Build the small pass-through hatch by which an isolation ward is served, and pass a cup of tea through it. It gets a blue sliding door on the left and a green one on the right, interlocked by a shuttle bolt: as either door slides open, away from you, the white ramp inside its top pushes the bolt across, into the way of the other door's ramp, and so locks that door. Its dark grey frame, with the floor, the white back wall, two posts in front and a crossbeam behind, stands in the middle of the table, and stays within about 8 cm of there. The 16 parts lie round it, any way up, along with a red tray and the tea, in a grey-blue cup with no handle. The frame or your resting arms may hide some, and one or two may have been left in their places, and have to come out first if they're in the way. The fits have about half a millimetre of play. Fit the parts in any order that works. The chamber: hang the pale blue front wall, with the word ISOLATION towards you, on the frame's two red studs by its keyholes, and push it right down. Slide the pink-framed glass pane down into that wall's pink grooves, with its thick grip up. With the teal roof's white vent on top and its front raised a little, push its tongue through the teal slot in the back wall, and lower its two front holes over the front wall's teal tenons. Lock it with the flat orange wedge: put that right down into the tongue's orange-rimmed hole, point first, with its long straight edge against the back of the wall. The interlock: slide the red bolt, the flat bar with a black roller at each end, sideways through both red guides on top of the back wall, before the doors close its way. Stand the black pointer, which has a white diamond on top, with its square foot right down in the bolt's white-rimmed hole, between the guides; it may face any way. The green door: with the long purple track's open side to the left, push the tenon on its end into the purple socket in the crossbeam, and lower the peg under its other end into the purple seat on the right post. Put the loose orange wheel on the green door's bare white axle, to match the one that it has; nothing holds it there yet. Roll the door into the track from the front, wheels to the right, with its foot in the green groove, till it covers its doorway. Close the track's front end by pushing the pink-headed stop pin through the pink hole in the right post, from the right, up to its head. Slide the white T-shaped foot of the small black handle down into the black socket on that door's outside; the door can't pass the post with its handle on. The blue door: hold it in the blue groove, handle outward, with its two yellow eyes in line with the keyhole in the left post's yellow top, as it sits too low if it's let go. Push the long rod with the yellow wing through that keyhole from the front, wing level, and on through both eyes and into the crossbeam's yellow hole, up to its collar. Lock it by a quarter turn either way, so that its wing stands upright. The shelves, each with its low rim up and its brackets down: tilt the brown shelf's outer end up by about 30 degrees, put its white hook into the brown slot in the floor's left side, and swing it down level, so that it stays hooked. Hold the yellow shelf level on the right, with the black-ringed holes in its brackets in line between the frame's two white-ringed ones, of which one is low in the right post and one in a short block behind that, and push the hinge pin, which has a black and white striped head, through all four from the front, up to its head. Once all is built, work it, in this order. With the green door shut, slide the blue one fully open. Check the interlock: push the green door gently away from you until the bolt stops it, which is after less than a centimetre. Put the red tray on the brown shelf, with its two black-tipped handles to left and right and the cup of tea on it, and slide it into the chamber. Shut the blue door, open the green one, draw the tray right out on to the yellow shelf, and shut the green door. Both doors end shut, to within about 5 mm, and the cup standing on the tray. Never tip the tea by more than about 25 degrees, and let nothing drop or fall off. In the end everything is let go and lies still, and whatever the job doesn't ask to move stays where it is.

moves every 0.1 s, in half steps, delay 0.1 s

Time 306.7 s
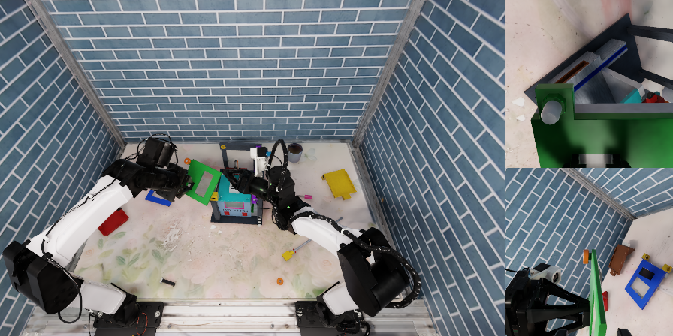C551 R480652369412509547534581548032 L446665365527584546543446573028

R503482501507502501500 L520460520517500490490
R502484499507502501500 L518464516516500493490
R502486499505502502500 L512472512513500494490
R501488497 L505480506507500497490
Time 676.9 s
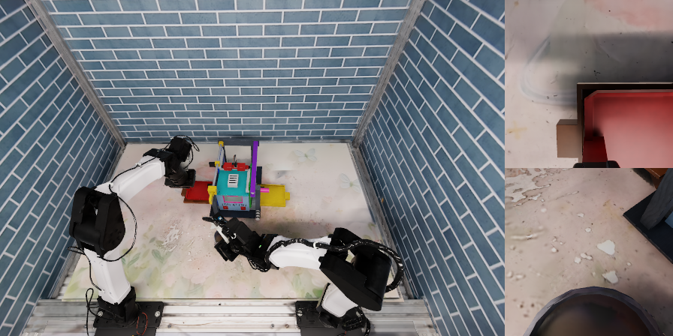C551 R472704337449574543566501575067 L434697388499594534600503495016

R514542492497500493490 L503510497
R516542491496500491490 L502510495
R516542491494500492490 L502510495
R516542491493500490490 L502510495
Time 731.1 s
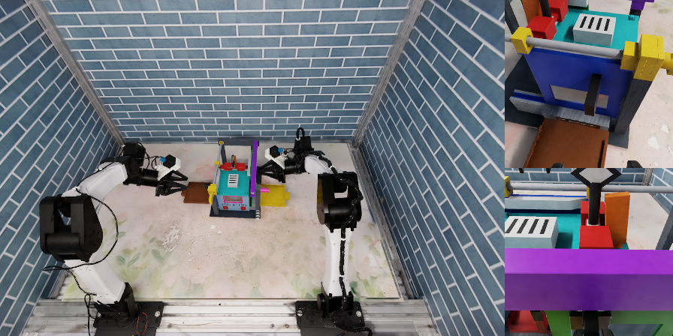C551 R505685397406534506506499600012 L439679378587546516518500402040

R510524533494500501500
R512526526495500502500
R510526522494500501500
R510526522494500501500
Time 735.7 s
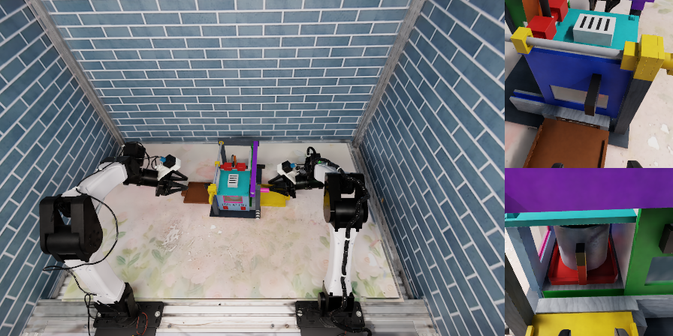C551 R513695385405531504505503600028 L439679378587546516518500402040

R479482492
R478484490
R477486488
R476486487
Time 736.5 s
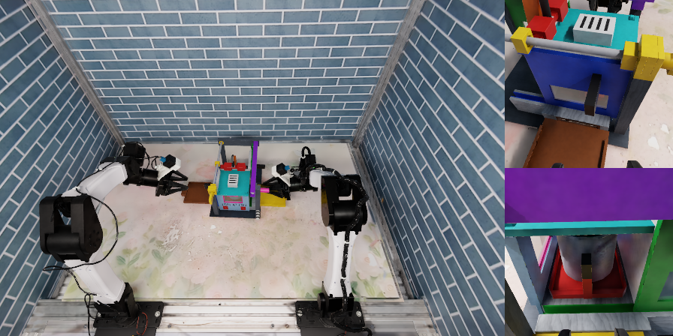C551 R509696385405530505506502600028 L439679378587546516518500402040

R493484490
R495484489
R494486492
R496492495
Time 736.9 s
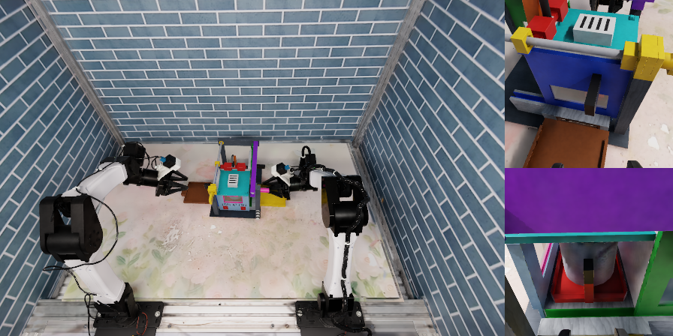C551 R509693384405530505505501600028 L439679378587546516518500402040

R498502496
R502508499
R503506501
R503504501
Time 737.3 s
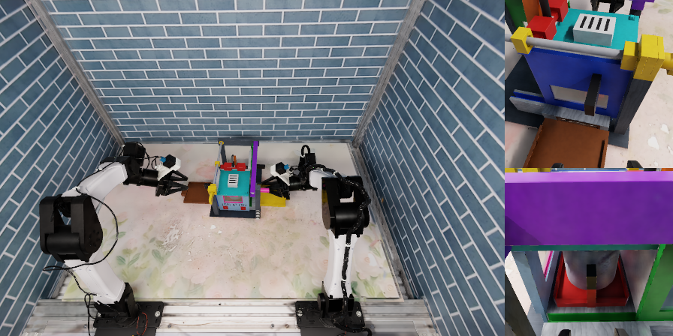C551 R508693384405531505506501600028 L439679378587546516518500402040

hold
hold
R485508500501500506500
R469514503500500511500
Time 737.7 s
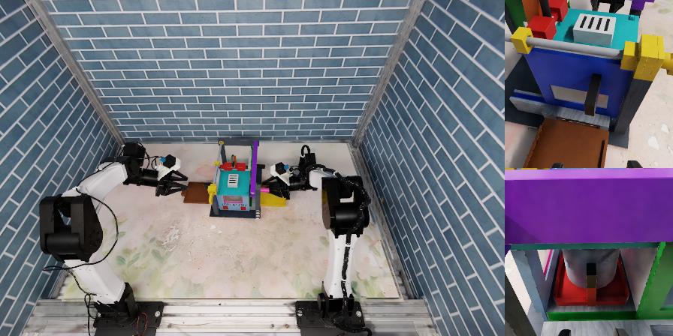C551 R508694384405531505506502600028 L439679378587546516518500402040

R453516504501500517500
R448504511505498522500
R461492515506498519500
R466488517509498520500
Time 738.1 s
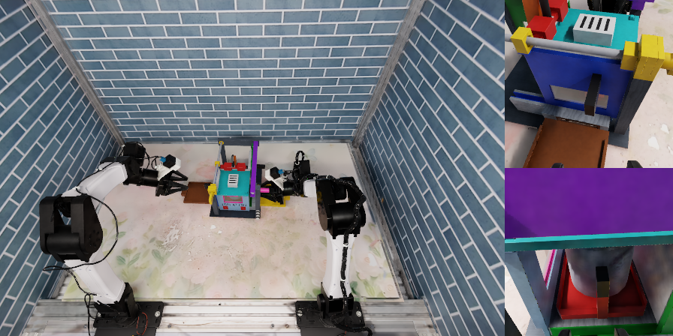C551 R501696383403525506506503600028 L439679378587546516518500402040

R471496513506498517500
R476506506502498514500
R475508503501496513500
R477504504501496513500
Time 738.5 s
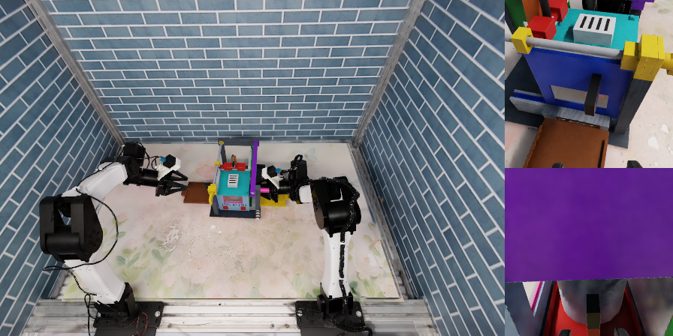C551 R497696384402519506507502600028 L439679378587546516518500402040

R478506501502496510500
R484510498501498508500
R486510498501498506500
R484512498
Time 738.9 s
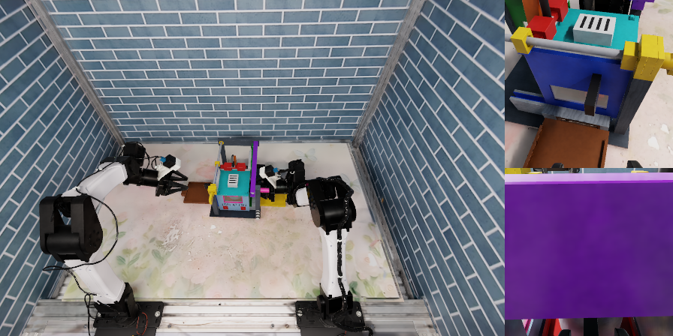C551 R495695385401515506506501600028 L439679378587546516518500402040

R485516500
R488518499
R495520502
R497520503
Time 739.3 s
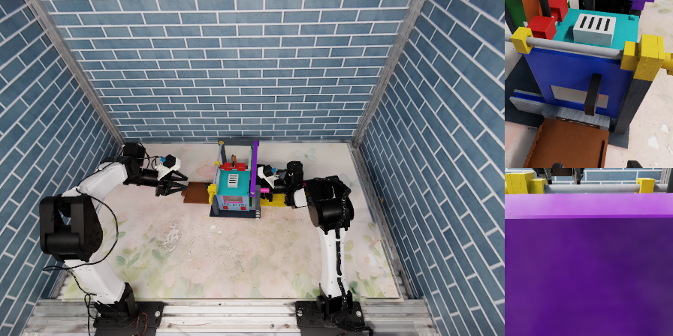C551 R493694384401514505505501600028 L439679378587546516518500402040

R497522503
R497522503
R499518503
R499508503
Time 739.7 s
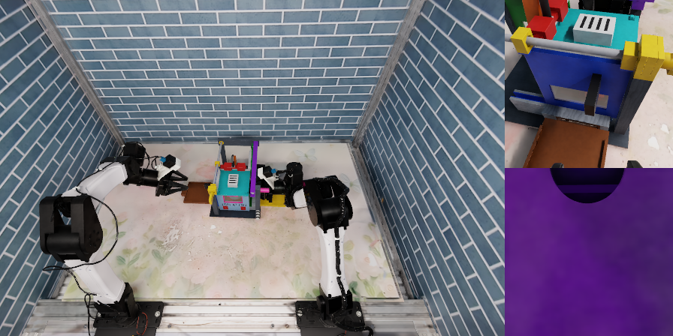C551 R493697384401514505505502600028 L439679378587546516518500402040

hold
R498498501501500502495
R500500500501500502495
R500502500500500500494
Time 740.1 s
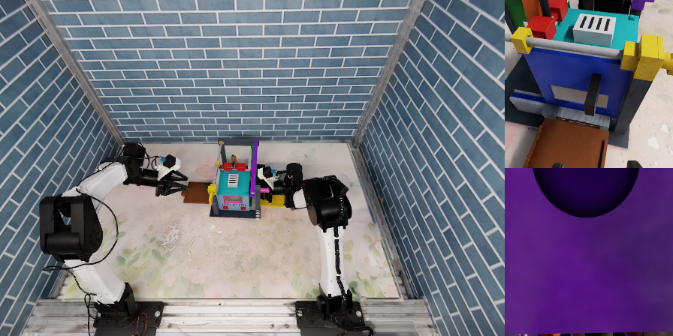C551 R493696385401514505506501600024 L439679378587546516518500402040

R500502500500500500494
R500500500500500500494
R500500500500500500494
R500500500500500500494
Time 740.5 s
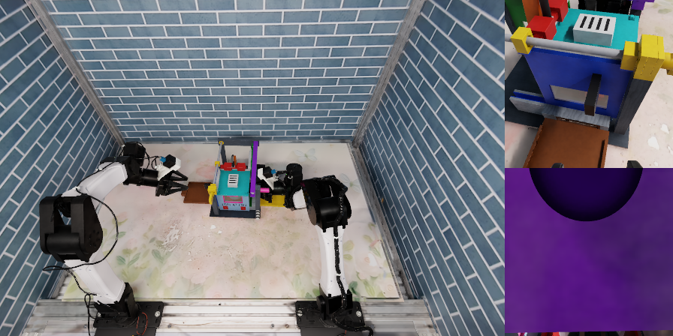C551 R493697385401514505506501600015 L439679378587546516518500402040

R500500500500500500494
R500500500500500500495
R500500500500500500495
R500500500500500500495
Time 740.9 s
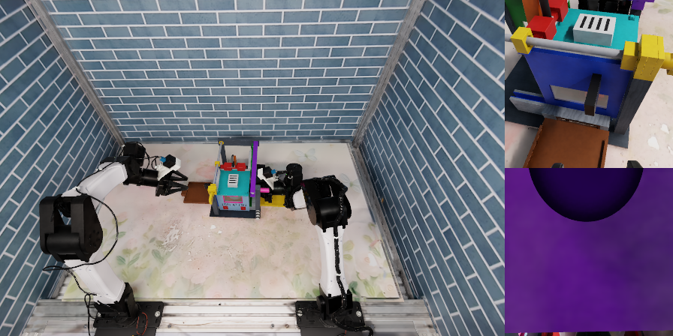C551 R493697385401513505506501600009 L439679378587546516518500402040

R500500500500500500495
R500500500500500500495
R500500500500500500507
hold
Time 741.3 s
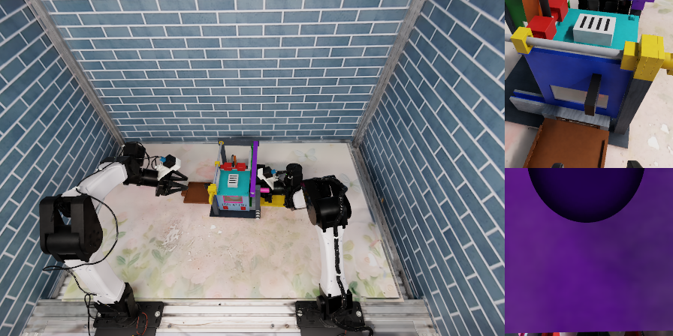C551 R493697385401513505506501600008 L439679378587546516518500402040

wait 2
R509500500499500498500
R516500502500500496500
R522500501499500492500
R525498497500500489500
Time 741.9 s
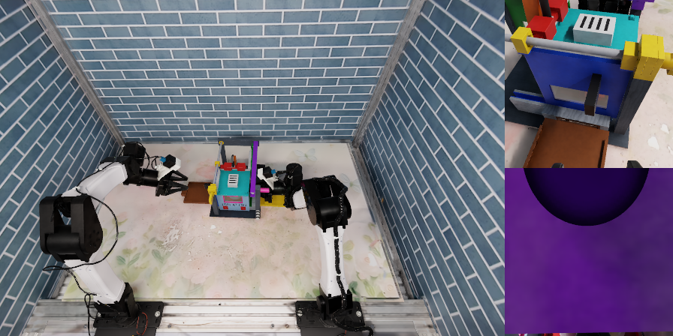C551 R493697385401515505505501600009 L439679378587546516518500402040

R534498498499500487500
R540500497499502487500
R547500496498502486500
R551500497497502484500
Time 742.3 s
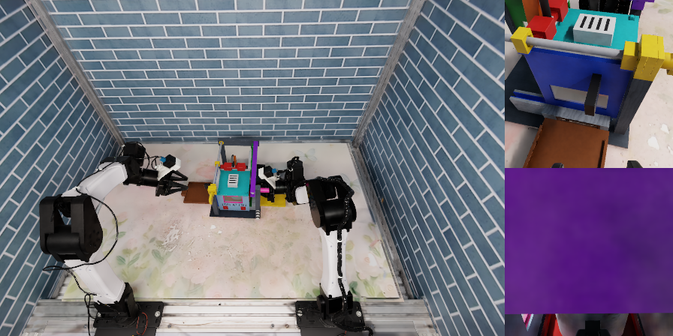C551 R496697384402520504505501600009 L439679378587546516518500402040

R555500495496502482500
R557500494497502479500
R558500491497504479500
R560500488497504479500
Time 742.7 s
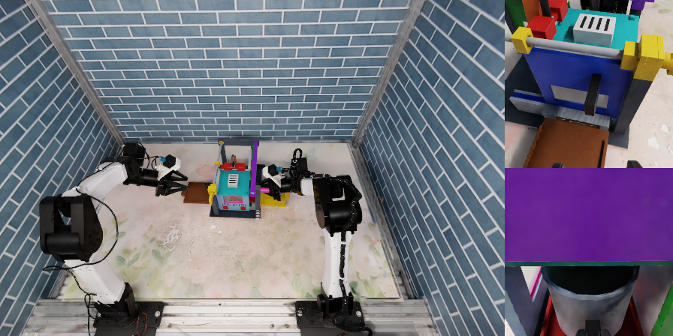C551 R502697385404527504504501600009 L439679378587546516518500402040

R562498487497504479500
R562498487498502481500
R562498487499502478500
R564500491500502480500
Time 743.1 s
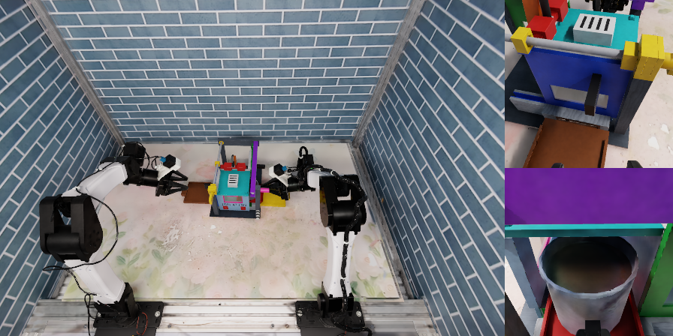C551 R509697384406534504505501600009 L439679378587546516518500402040

R562502492498502481500
R559502491499500483500
R558502491498500486500
R555504490499500487500
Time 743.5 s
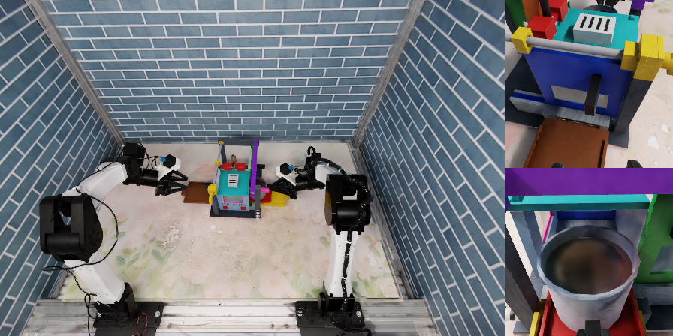C551 R517696384409541505506501600009 L439679378587546516518500402040

R544502491500500489500
R538502492499500492500
R532502494499498492500
R531502495498498495500
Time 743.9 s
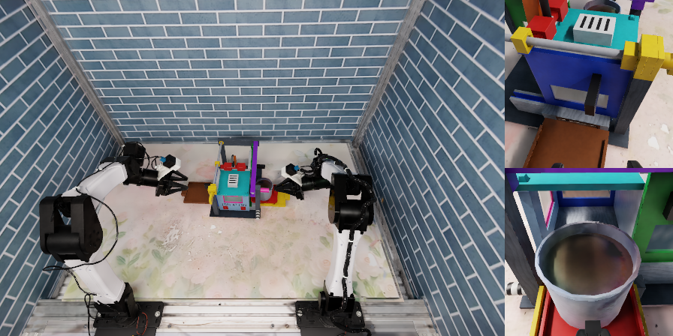C551 R522697384410544505506501600009 L439679378587546516518500402040

R528500494
R528500494
R528500494
R530500493
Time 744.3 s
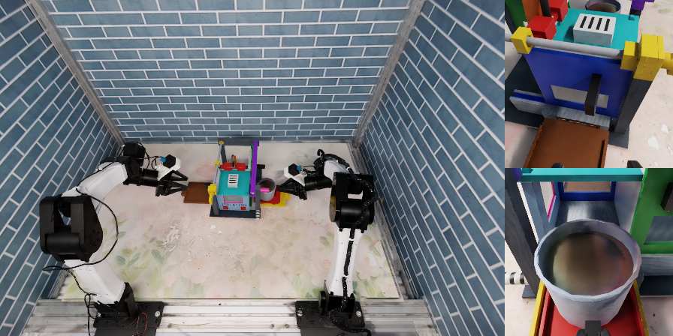C551 R525697383411545505506501600009 L439679378587546516518500402040

R524500496
R520498495
R514496496
R511496495
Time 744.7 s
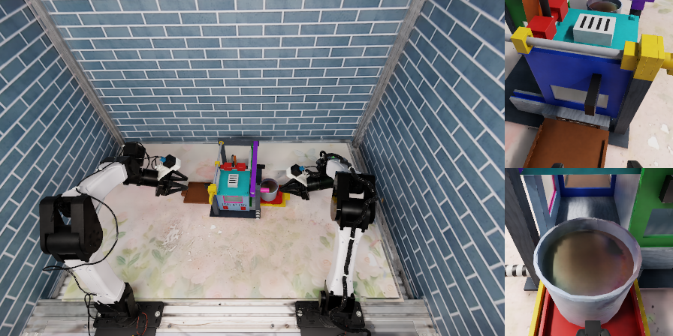C551 R526698383411545505505500600009 L439679378587546516518500402040

R512496497
R512496497
R509496496
R505496498
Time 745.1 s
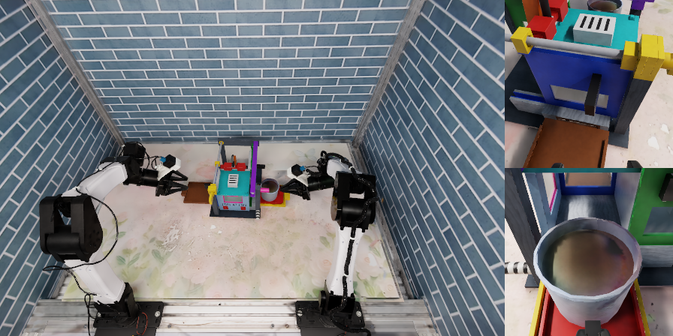C551 R528697383411546505506501600009 L439679378587546516518500402040

R501496497
hold
hold
hold
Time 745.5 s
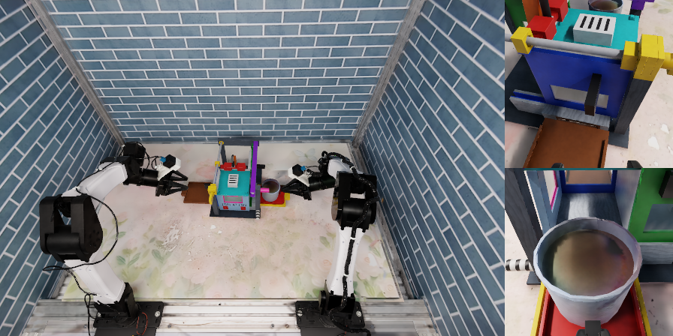C551 R528697383411546504505501600009 L439679378587546516518500402040

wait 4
R497498499498502501517
R497498499498502501516
R498498501500500500510
hold
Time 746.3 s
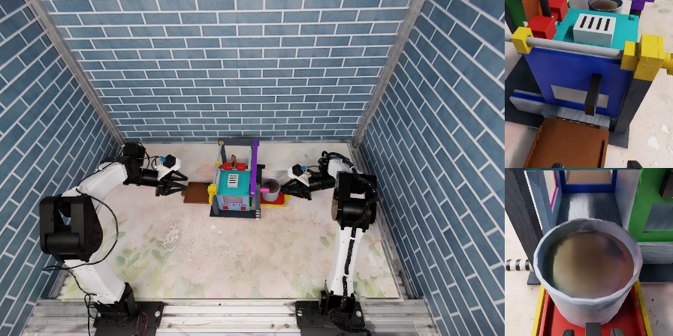C551 R528697383411546504506501600024 L439679378587546516518500402040

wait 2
R506494499500500496500
R514492498500500491500
R526484499501500487500
R538474501501502482500
R544464500502502475500
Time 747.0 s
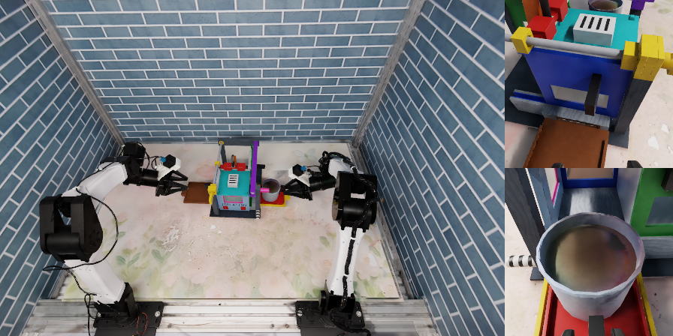C551 R530697383413550504506503600024 L439679378587546516518500402040

R542460496502500471500
R548436500504500470500
R557416505505502472500
R529432524504508480475
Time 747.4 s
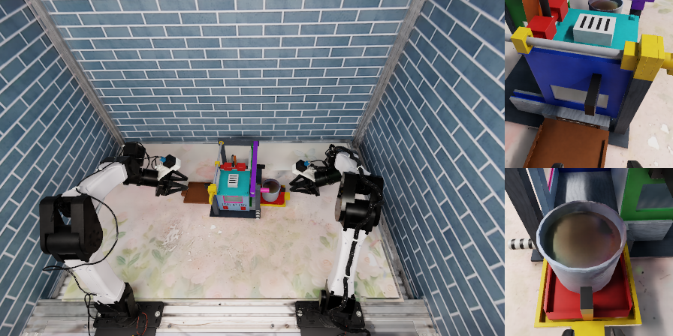C551 R537691385420560505508501600024 L439679378587546516518500402040

R493458538501510488475
R460484551498512495492
R460492547500510496500
R456496557504512498500
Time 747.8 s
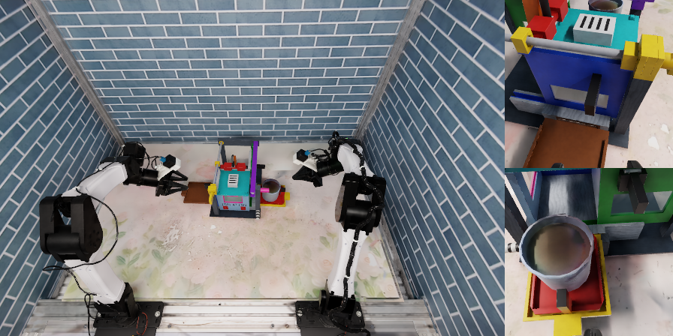C551 R534686390423563508512501599000 L439679378587546516518500402040

R455500564503514501500
R447498577505516502500
R459500565505514502500
R457500559504512505500
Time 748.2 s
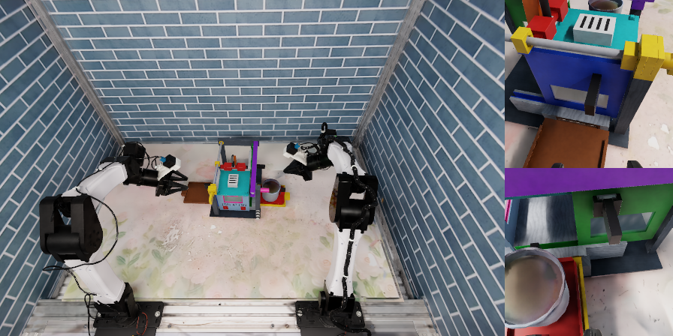C551 R526685397423563513517501598000 L439679378587546516518500402040

R462496557505512506500
R465494558505512506500
R467490554506510508500
R466490546506508508500
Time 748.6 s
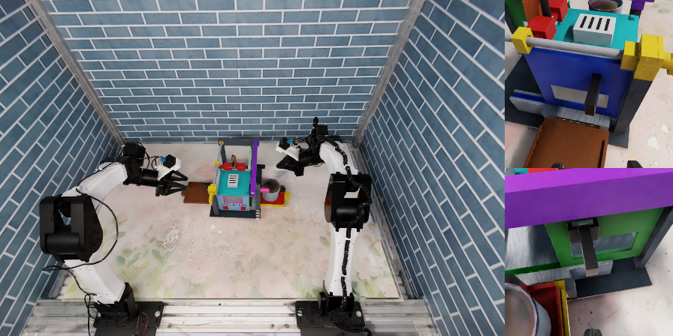C551 R521684403423561517523502597000 L439679378587546516518500402040

R475492538507506506500
R480492533507504506500
R481492531507502506500
R481492531507502506500
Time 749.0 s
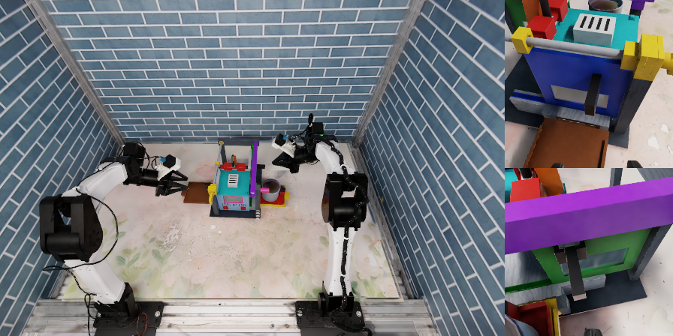C551 R518683406422560518526504597000 L439679378587546516518500402040

R480492529507502506500
R479492527507502506500
R481490526507502506500
R485492524509500505500
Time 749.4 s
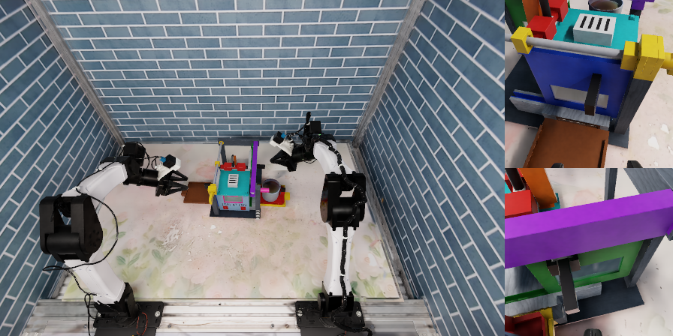C551 R516682407422559519527505596000 L439679378587546516518500402040

R488494523509500505500
R491498519508498503500
R493498519508498503500
R492498517508498503500
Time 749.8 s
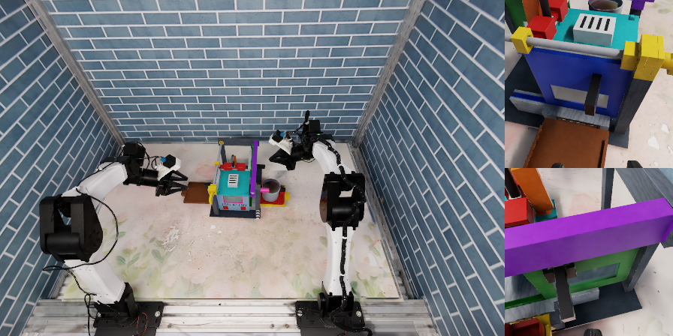C551 R516682408422559520528504596000 L439679378587546516518500402040

R493500514508498503500
R494498511506498504500
R495498509505498502500
R496496506
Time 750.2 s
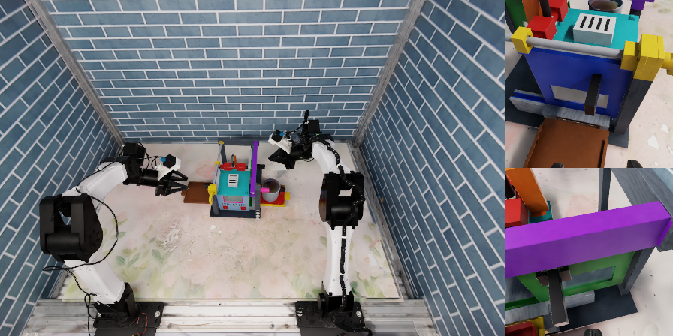C551 R515682409421558521527502596000 L439679378587546516518500402040

R498496501
hold
hold
hold
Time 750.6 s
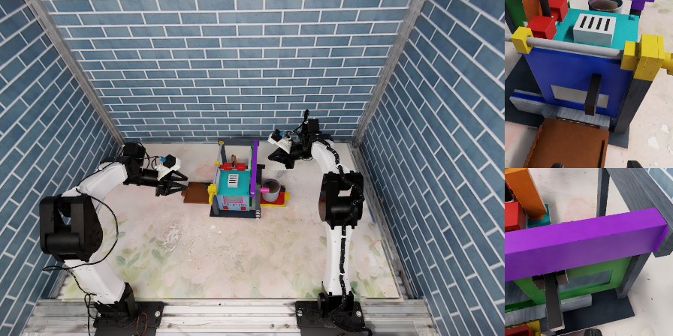C551 R515682410421557521527501596000 L439679378587546516518500402040

hold
R487508501
R474516505
R460526509
R452538511
R464542499
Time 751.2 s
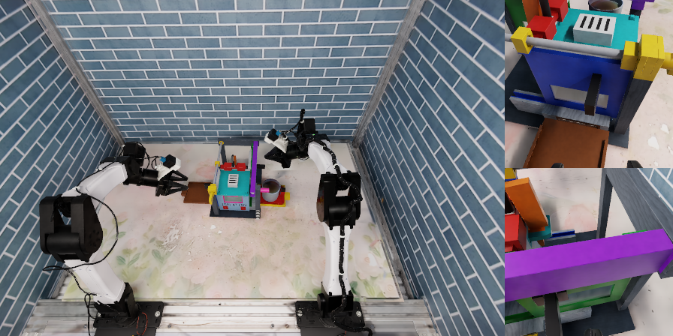C551 R508682410419555520524499597000 L439679378587546516518500402040

R481542487495504498500
R497532473496506495500
R504510465500506496500
R507482462506506495500
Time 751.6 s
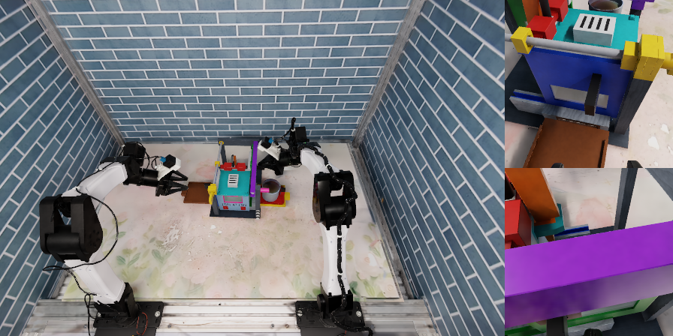C551 R505692406419557516524507597000 L439679378587546516518500402040

R507462462512506497500
R504460461512506497500
R501470458510504498500
R500478456507504497500
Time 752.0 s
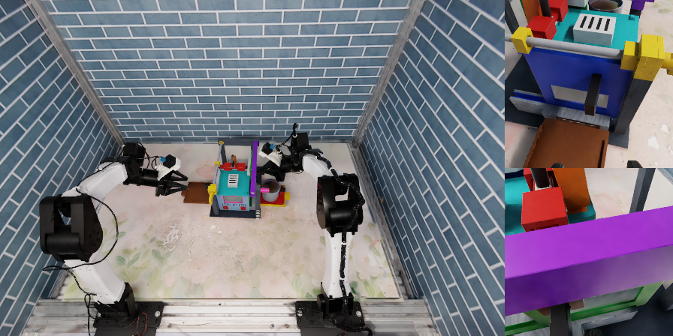C551 R506689399419556518525505597000 L439679378587546516518500402040

R499482454507504497500
R498482452507504497500
R499480454507504497500
R499480470505504498500
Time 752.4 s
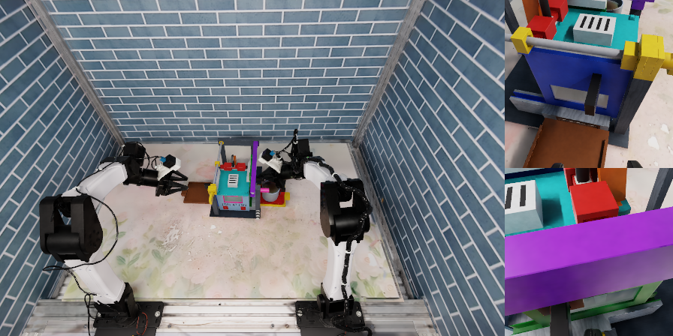C551 R505689391420556519526504597000 L439679378587546516518500402040

R501482473505502498500
R502484475505502496500
R501486469
R500484476
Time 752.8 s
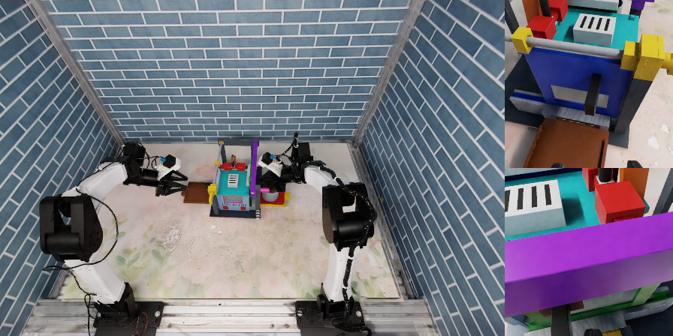C551 R505689388420556519525504597000 L439679378587546516518500402040

R501486478505502496500
R501488478
R501488478
R501488478
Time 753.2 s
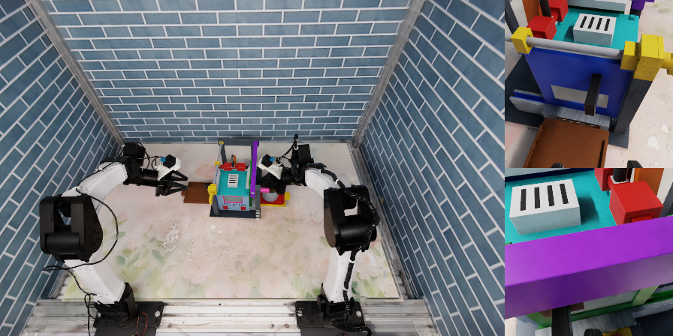C551 R505688385420556519525503597000 L439679378587546516518500402040

R501488478
R502488479
R502488484
R502488490
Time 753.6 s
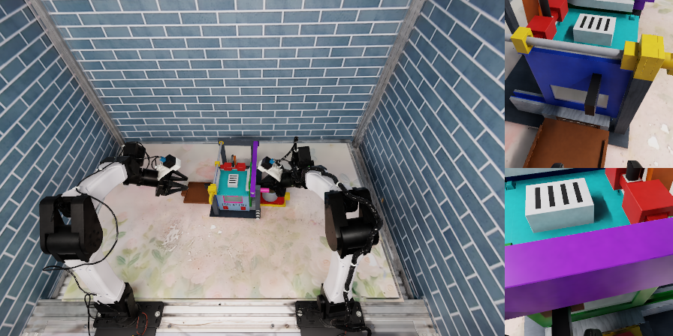C551 R505688383420556519525503597000 L439679378587546516518500402040

R503488492
R503488492
R503488492
R502490495
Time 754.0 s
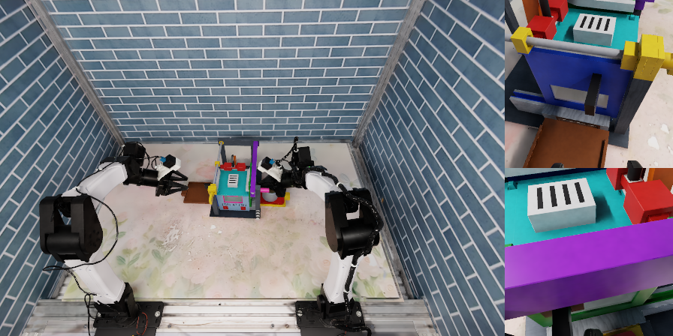C551 R505688382420557520525502597000 L439679378587546516518500402040

R501494497
hold
R502504499
hold
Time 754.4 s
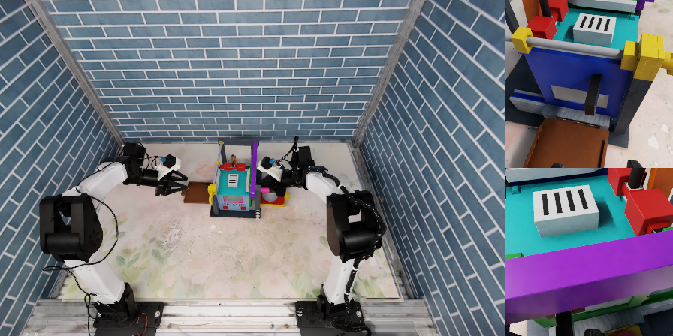C551 R505687382421557521526501596000 L439679378587546516518500402040

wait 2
R500502496
R499502494
R499502494
hold
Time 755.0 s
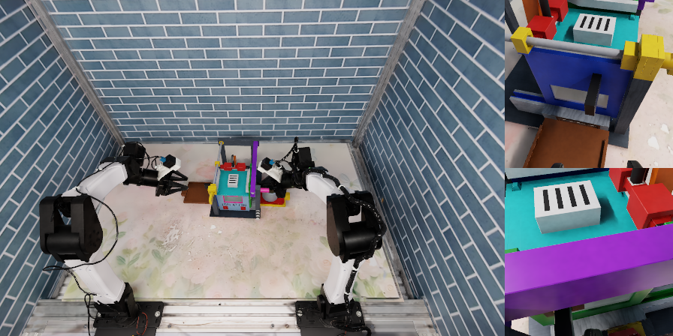C551 R505687381421558521527501596000 L439679378587546516518500402040

hold
R499496498
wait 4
R506492508501500502500
R513486514
R536466508
R556448499
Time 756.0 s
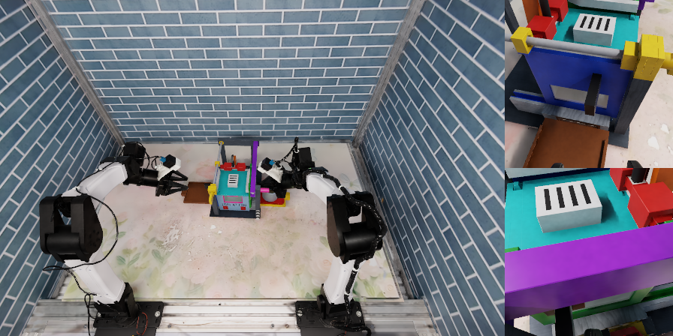C551 R506687381421558521527502596000 L439679378587546516518500402040

R575432492
R580422483
R577420476503496503540
R574424469499494503540
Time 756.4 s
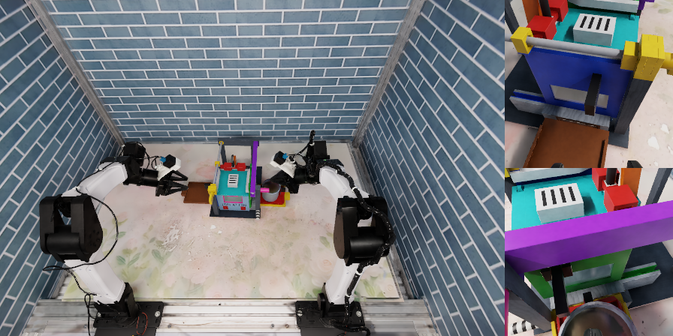C551 R519677381422558524530501596014 L439679378587546516518500402040

R561440470497494503525
R547450472497494503500
R524472476497492503500
R510482482497494503500
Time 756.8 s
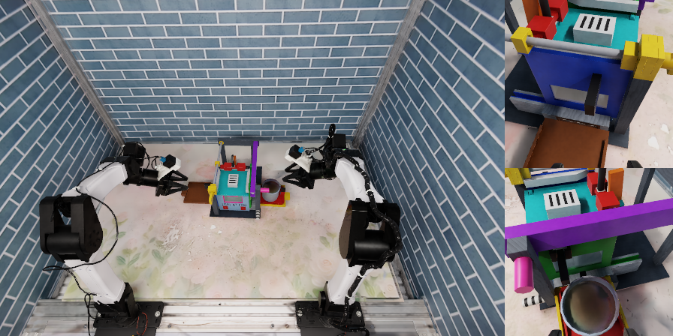C551 R527669378422559523529501596039 L439679378587546516518500402040

R503488492500496504500
R504488498
R505488502
R505488502
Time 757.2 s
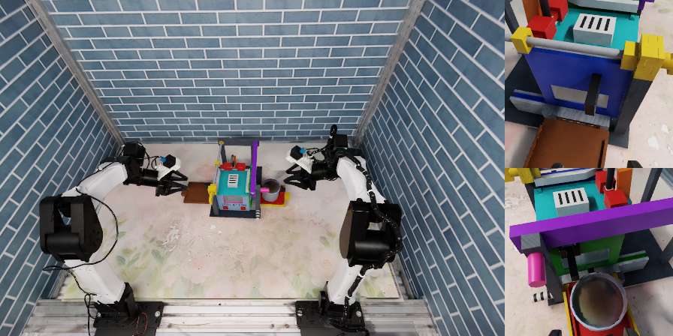C551 R527669377422559521527502596039 L439679378587546516518500402040

R503488503
R502492505
R502496504
hold
